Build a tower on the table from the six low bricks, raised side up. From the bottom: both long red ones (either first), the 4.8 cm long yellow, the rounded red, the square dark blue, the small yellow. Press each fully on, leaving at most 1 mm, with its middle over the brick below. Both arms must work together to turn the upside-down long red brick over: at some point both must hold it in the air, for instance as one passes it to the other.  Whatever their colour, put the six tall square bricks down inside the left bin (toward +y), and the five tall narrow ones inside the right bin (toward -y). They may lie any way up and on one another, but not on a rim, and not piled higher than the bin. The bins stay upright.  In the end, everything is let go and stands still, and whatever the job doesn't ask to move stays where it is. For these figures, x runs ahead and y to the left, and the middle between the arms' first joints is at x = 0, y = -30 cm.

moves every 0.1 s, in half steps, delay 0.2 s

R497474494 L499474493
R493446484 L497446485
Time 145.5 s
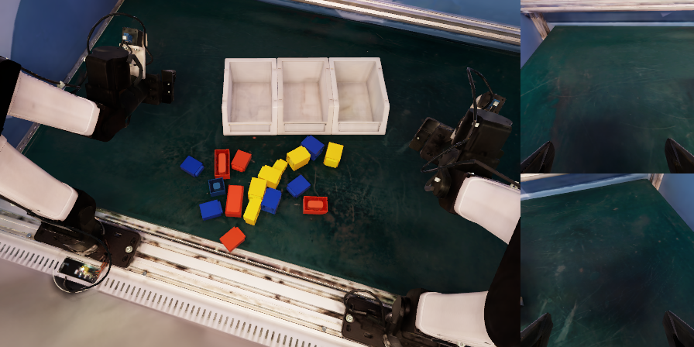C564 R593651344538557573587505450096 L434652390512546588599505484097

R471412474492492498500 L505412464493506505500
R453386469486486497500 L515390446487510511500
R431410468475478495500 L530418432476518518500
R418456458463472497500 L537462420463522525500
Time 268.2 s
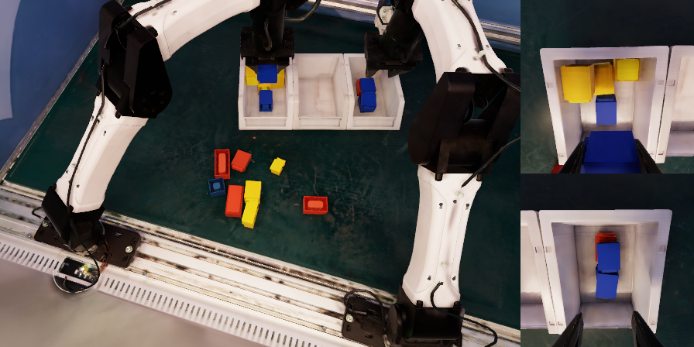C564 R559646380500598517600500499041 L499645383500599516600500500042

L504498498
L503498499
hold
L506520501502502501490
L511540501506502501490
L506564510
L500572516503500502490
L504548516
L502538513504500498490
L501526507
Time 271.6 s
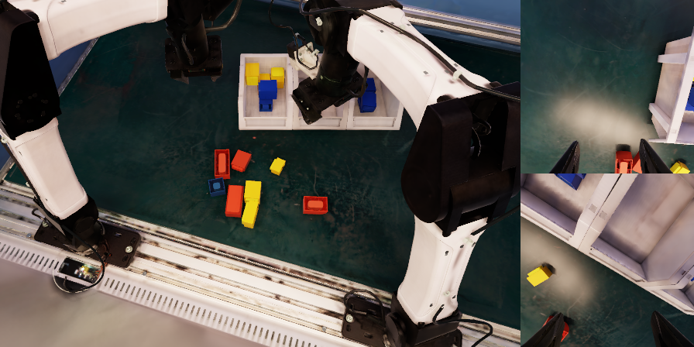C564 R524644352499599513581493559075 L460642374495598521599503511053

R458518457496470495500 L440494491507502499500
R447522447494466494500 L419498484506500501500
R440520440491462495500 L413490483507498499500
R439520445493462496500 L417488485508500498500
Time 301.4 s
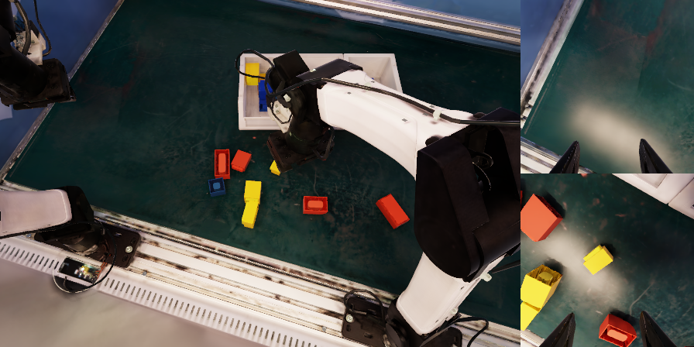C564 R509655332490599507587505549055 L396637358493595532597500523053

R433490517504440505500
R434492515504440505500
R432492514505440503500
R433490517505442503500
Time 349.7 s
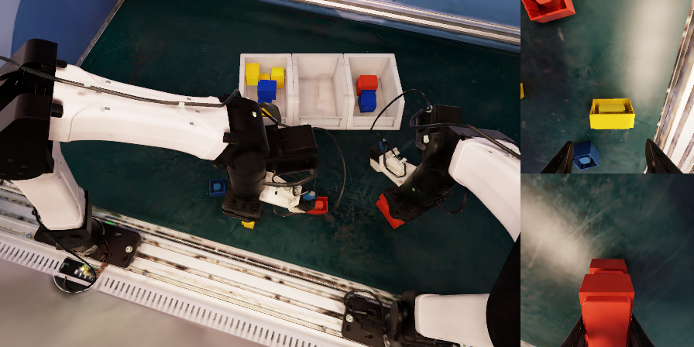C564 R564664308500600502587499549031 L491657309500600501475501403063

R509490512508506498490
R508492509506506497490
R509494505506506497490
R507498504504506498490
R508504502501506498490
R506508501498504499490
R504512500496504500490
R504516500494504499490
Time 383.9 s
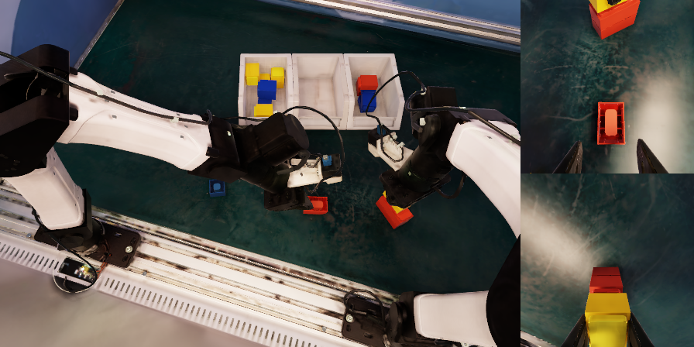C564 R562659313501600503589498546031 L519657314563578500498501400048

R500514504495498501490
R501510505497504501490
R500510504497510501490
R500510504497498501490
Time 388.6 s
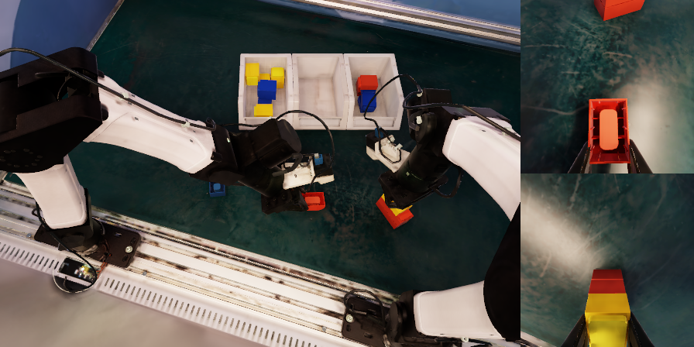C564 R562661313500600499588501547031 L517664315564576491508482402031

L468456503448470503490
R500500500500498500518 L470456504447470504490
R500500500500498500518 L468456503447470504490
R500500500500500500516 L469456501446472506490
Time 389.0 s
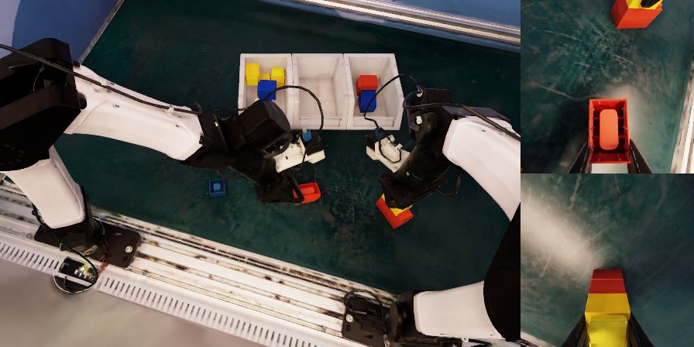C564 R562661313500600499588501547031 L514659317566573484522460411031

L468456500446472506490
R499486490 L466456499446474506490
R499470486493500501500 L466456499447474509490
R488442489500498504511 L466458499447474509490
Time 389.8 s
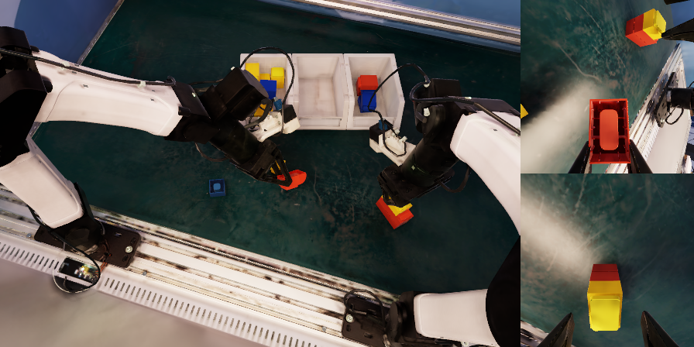C564 R562651314500600505588498547058 L507651320568567470546429447031

R415490491532480525500 L469452501450478511490
R408490500540478527500 L468448503447478511490
R407488514546478528500 L471446502446478510490
R406486520548480529500 L476438502446478510490
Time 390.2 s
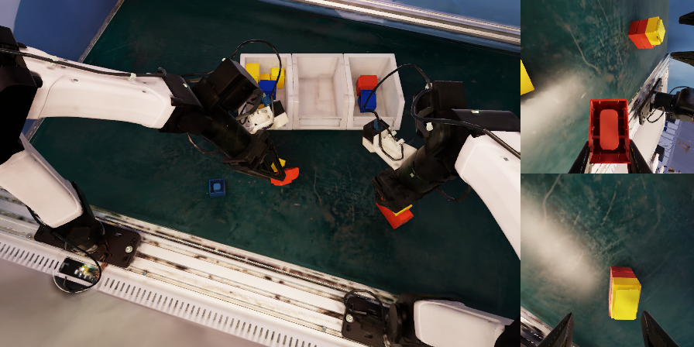C564 R553649311491598517583498555058 L503649321568564464555423468031

R405482522549482530500 L477434501446480510490
R403478525552484530500 L477432501446480510490
R404474528554486531500 L475434500446480510490
R404472528557486530500 L471438498443482511490
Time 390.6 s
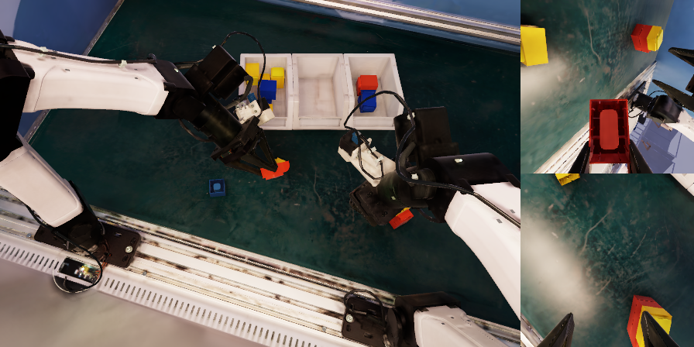C564 R540649311477590536576494564058 L499645323569558457562422494031

R404466531558488531500 L471436498442482513490
R406462532559490529500 L473436499441482515490
R409456535562494528500 L472438496440484516490
R410452536564496529500 L471442495439484518490
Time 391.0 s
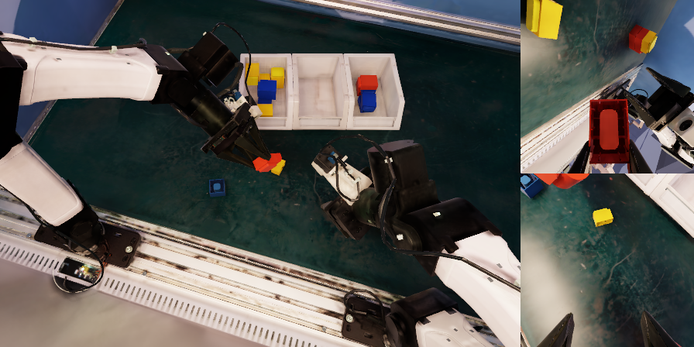C564 R526649310462577552569486571058 L496639325571552452566427519031

R412446537566498530500 L469446494438486520490
R414438538567500531500 L469450494437486522490
R416430538567502531500 L471462495437486522490
R419424537566504533500 L471470495440488521490
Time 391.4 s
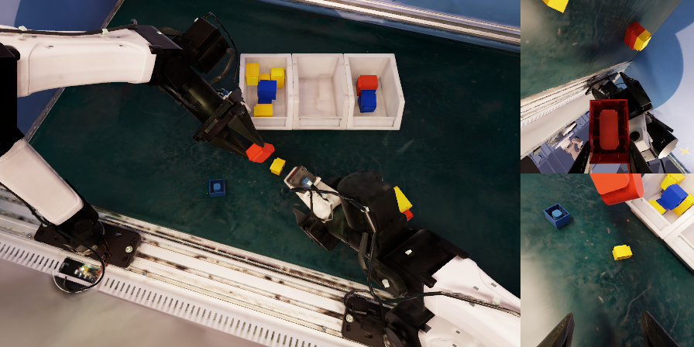C564 R513650310453560564564473572058 L493633327571546447569439539031

R443422535555506533500 L477476492452492516490
R455418534547508534500 L484492491465494510490
R463416532542506531500 L490500490475496504490
R462432522535504527500 L493508492480496503490
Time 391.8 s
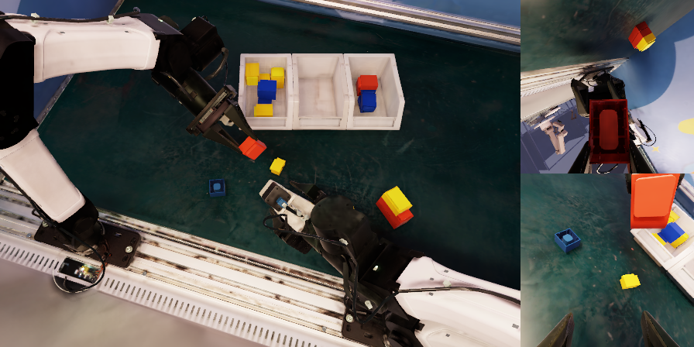C564 R505650313449545573564463567058 L490633329571541442571452553031

R470442517531502522500 L491516492480496503490
R474448513527502522500 L491516492482496503490
R480448511523502520500 L492506493483496502490
R480454511519502520500 L493502492485496503490
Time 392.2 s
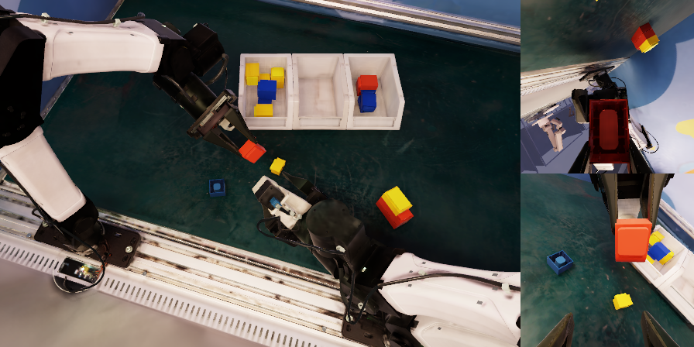C564 R501647315448536577566459563058 L490637328571540442570454554031

R481462512514502515500 L492502491483496502490
R480470514511500513500 L490506490482496503490
R478468515511500513500 L489508487481498505490
R478462515512500516500 L490504490481498505490
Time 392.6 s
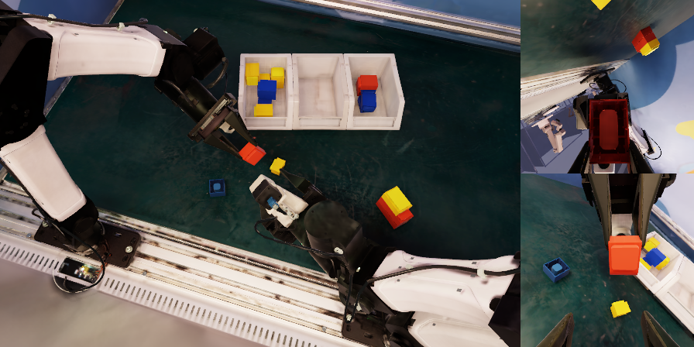C564 R500648316448533578566458562058 L490639328571539442570453554031

R478456515513500517500 L490498490482498503490
R478450515514500520500 L490492490484498504490
R480450514513500517500 L490490490485498503490
R481450512513500517500 L490488490485498503490
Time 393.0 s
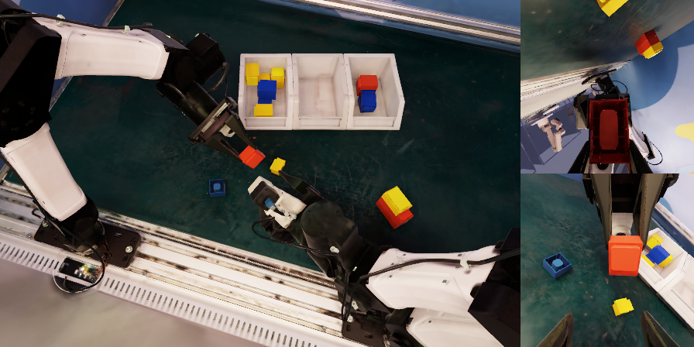C564 R499649316448534578565457562058 L490641328571539441570455555031

R480450511513500517500 L490488490485498503490
R485456510512500516500 L492490491486498504490
R490468506507500511500 L494492490489498503490
R495482501505500507500 L495496493492498502490
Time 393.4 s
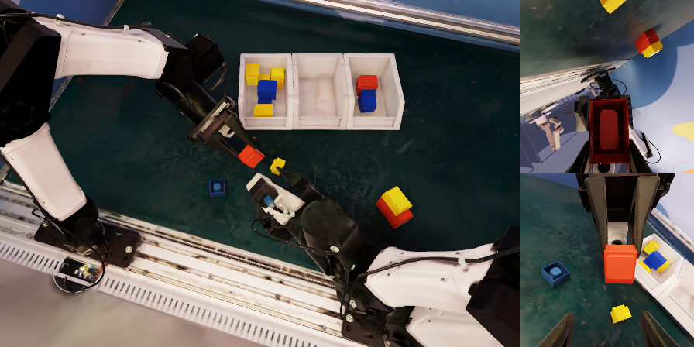C564 R498645318447529579567458561058 L490640328571537441570457557031

R497490501 L496498495
R498496499 L498498496
hold
R501504498
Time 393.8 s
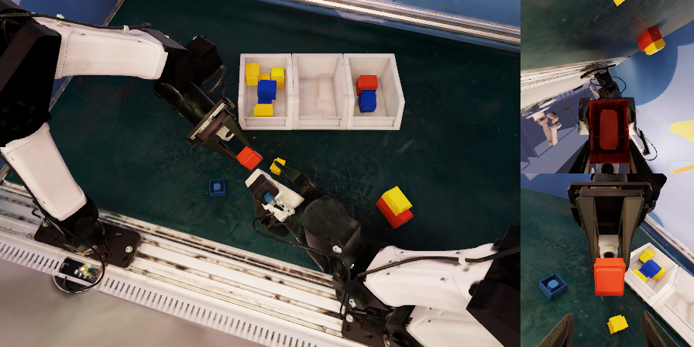C564 R497642318446525580569458560058 L489640327571536440570459558031

R501506498
R501508498
R501506498 L502496501
R503506499 L502496501
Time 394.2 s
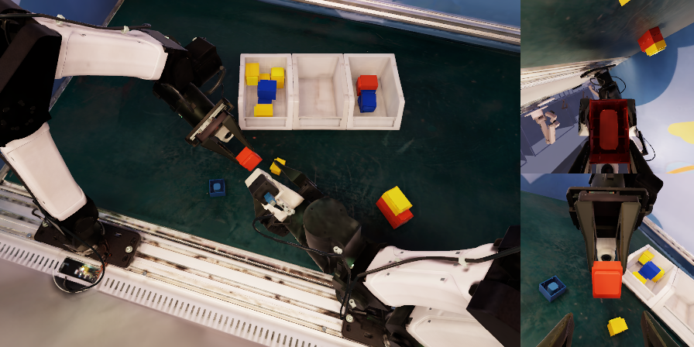C564 R497642318445524580569458559058 L489640327571536439570461560031

R502506501 L502496501
R502506501
R502506501
hold
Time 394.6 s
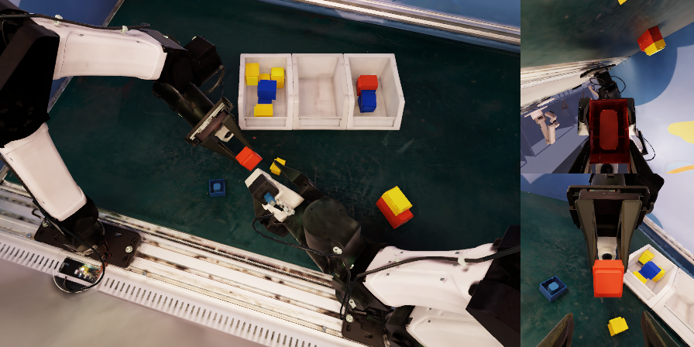C564 R497642318446525580569458559058 L489639327571536440570460559031

hold
hold
R494506515
R486510529497500501500
R481504529
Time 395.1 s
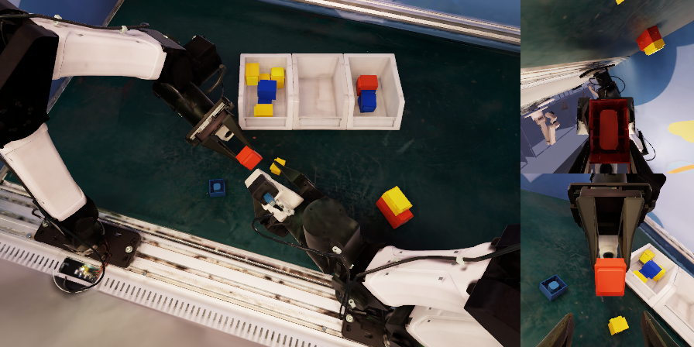C564 R497643318446526580568458560058 L489639327571536440570460559031

R479490529503498506500
R479482525505496507500
R479486525505498507500
R481488521505498507500
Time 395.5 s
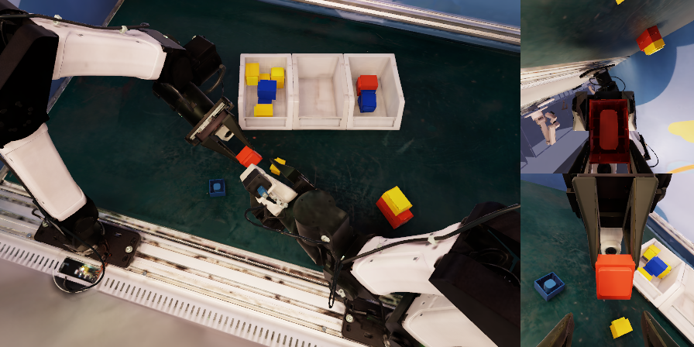C564 R495647322447529580568459561058 L489639327571536440570460559031

R483488518504496505500
R486488517504498505500
R485484519506498506500
R485490519504498505500
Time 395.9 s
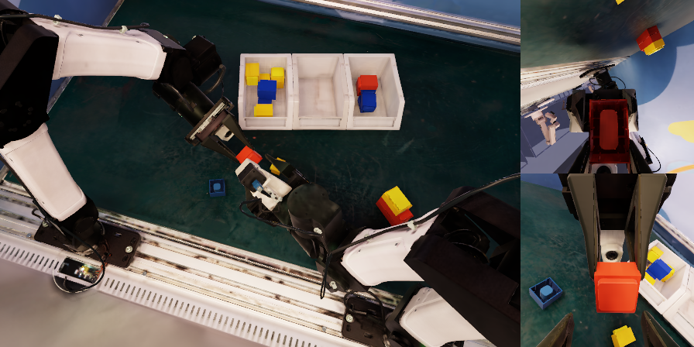C564 R493647325446528580568459561058 L489639327571536440570460559031

R489490515
R491486511504498505500
R493486508504498505500
R494486506
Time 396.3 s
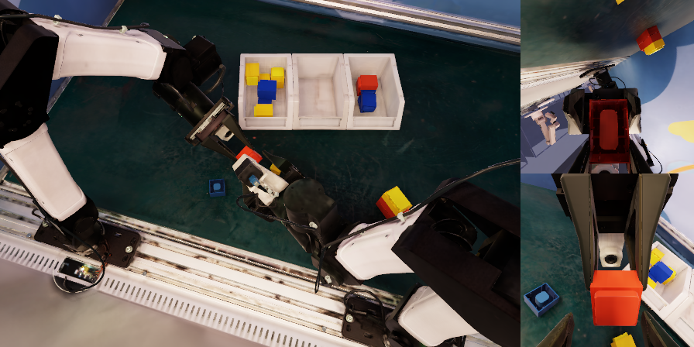C564 R492648326446528580569460561058 L489639327571536440570460559031

R495488504
R495488504
R495488504
R496492502503498502460
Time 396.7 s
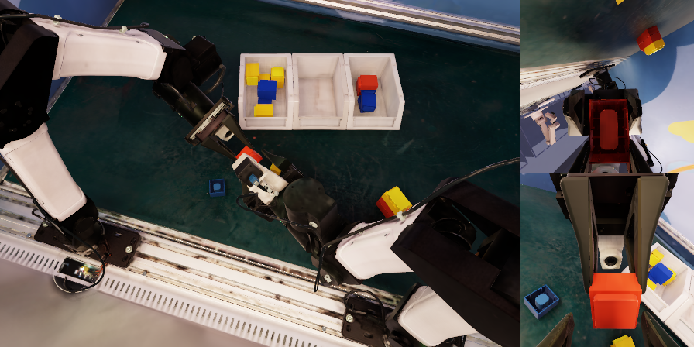C564 R491647327446527580569460561058 L489639327571536440570460559031

R497496501502498501460
R500500500501500498462
R498502499501498498470
R498502499501498498470
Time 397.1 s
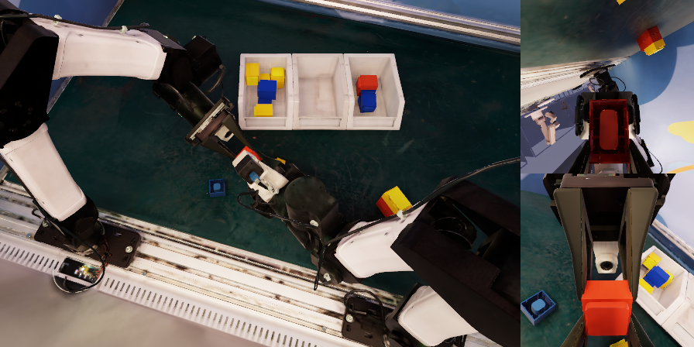C564 R491646328446525580570460560031 L489639327571536440570460559031

R498500499500498500470
hold
hold
L502500501500500500520
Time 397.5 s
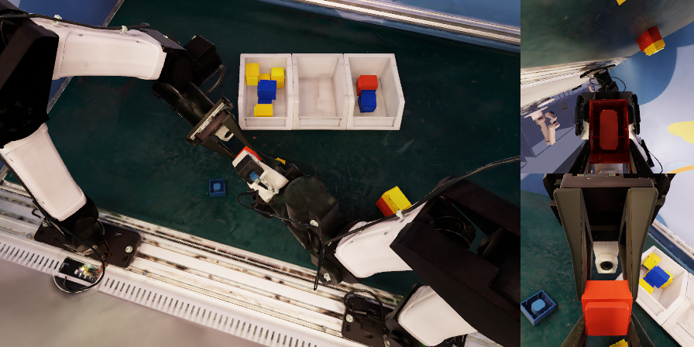C564 R491646328446525580570460560031 L489639327571536440570460559031

L499500502500500500520
L501500498500502500518
L502500497
R503500502 L486480508
R503500502 L468462521499502502500
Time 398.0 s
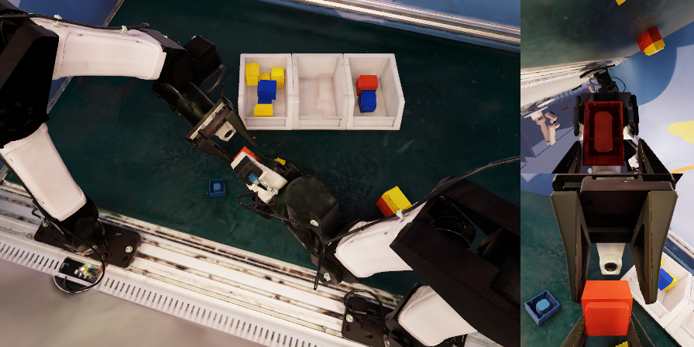C564 R490646327444525579568460562031 L489639327571536440570460559050

R524494479497504498490 L464466523513502510500
R541488457495504497490 L462484518526502519500
R568496454479506493490 L468510500535502527500
R588514463464510486490 L474520497542502531500
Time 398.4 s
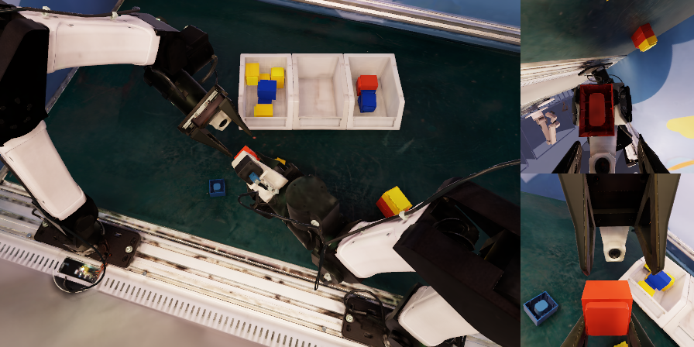C564 R492643326444524580569460560031 L485635331571539442570458558050

R572538474459508483490 L483524497534502526500
R578568476447508476490 L485538498532500529500
R580582472435506472490 L486546501535498531500
R565564475446504478490 L487538502531498527500
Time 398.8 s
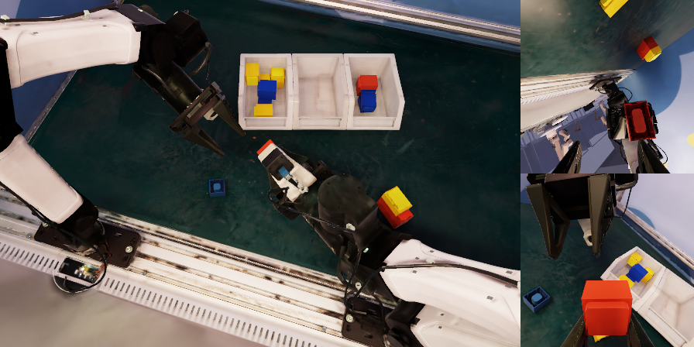C564 R503637323448530580572465560031 L483634330566556450575454548050

R565544470448504482490 L488532505535498527500
R571550464442504481490 L485534510538496531500
R560544467450504483490 L486534508531496527500
R565538466450504483490 L484534507533496528500
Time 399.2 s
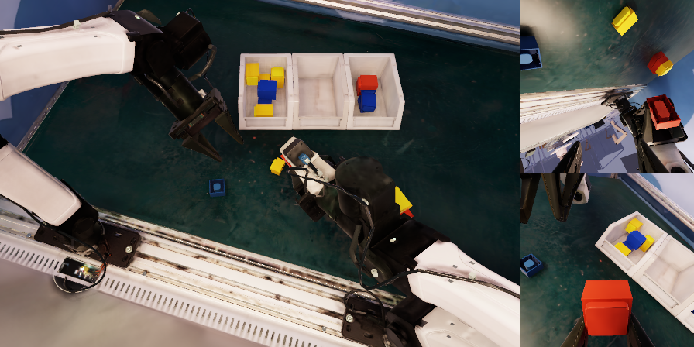C564 R515641323456550574573472562031 L482638328559570459581456540050

R570540462448504482490 L482536511536496530500
R559534465456502484490 L485532510531496527500
R562528464454504483490 L484530512535496527500
R568530458450504483490 L482532515540496530500
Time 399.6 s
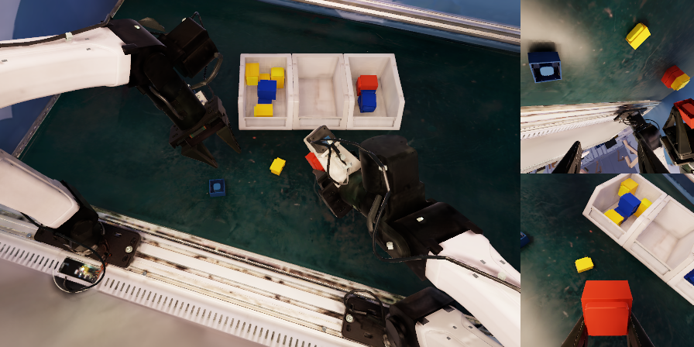C564 R528641323466565568577478559031 L480641326549581468586461532050

R554528462457504487490 L485528514534496526500
R562526459453506485490 L484526516535496527500
R565530454449508485490 L482530520540494530500
R555524460457506487490 L484524516535496524500
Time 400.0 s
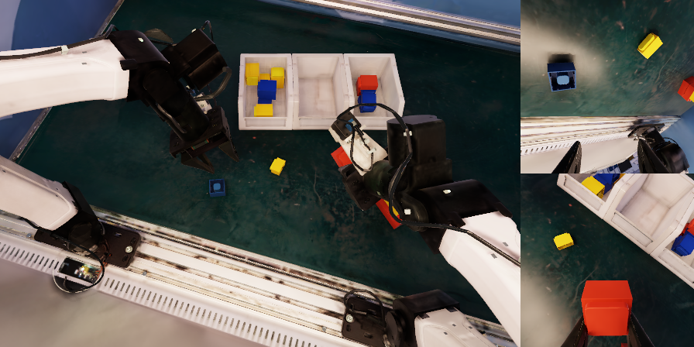C564 R537642322474577558579483559031 L478644325540589479590466526050

R560522459456508484490 L483524518538496526500
R568522454451510481490 L481524521541494528500
R556520458456508484490 L484520521535494524500
R566518457455512481490 L482522520538496526500
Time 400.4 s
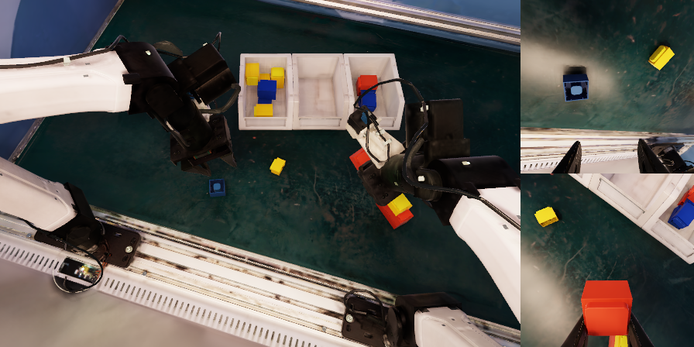C564 R547643321483587546582487555031 L477647324528596492595474519050

R565520450454512480490 L480522523540494527500
R559518453459512483490 L481522521535496527500
R553524452460510486490 L478524518538496531500
R543530449459508488490 L474530522542494535500
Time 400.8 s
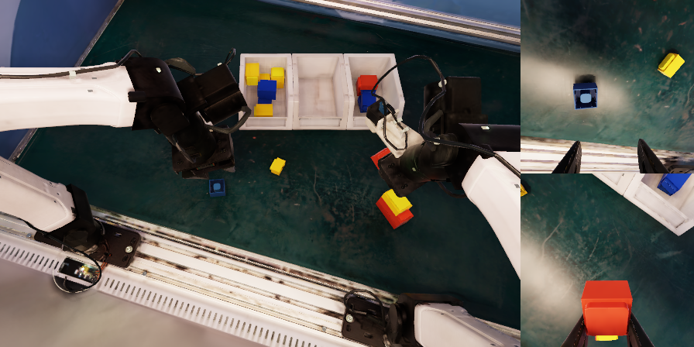C564 R558643321495594535586487549031 L476648323519598504597480514050

R531528453464506491490 L477524519536496530500
R517530450466502495490 L478522522533494528500
R506530448471500498490 L478516527532494525500
R504534449470500499490 L480516523532496525500
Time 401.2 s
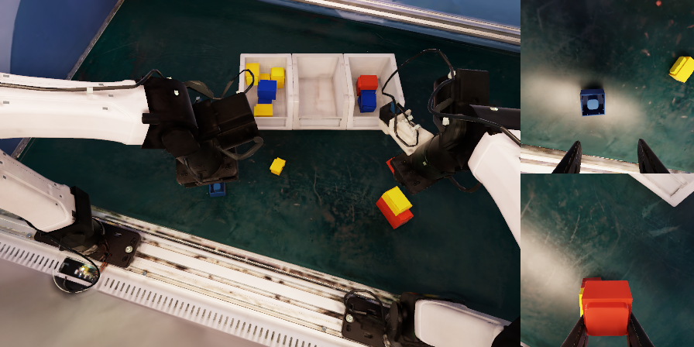C564 R563646319500597525588488547031 L475651323509598517599489511050

R501534450472500500490 L485512519528496520500
R500534447471500502490 L485512522525496517500
R499534444471500502490 L487516523520496514500
R500538443469500501490 L485520522518496513500
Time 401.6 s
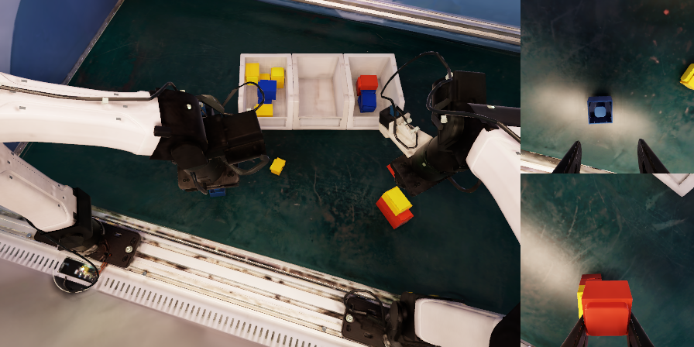C564 R564648319500598521588490547031 L474653323502597525599495510050

R497540441469500501490 L486524520518496513500
R497538441469500501490 L488522516516498512500
R498530443474500501490 L493516517516498509500
R497526448476500502490 L492510518514498508500
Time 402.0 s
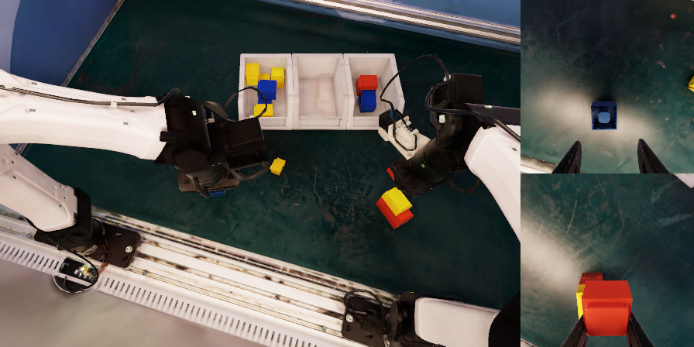C564 R564650318500598518588492547031 L473656323499596527599498510050

R497524448476500502490 L492508518514498508500
R496522450477500501490 L490508517514498508500
R496522450477498501490 L490508517514498508500
R496522450477498501490 L491506516510498506500
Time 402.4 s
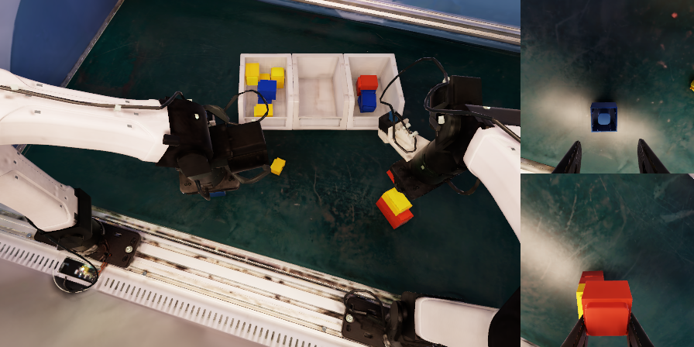C564 R564651317500599517588492547031 L473656323499596528599498511050

R496520454478498502490 L496502511509500505500
R497512464483500502490 L498498508
R497506477490500501490 L500498504
R498502487
